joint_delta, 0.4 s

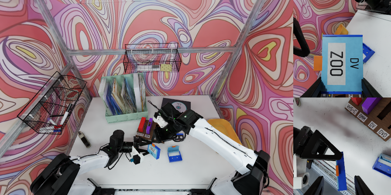R joints 43 88 87 -67 -18 25, 214 -29 225, 5 48 -88, 38 -82 -43, 45. L joints -32 80 23 36 53 74, 203 19 147, 6 -97 -21, -54 14 -83, 55. Camera -89 3 843, 70 3 -71, 1 -100 -3

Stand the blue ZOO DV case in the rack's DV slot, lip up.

R517513527423486444499 L497506495532520506460
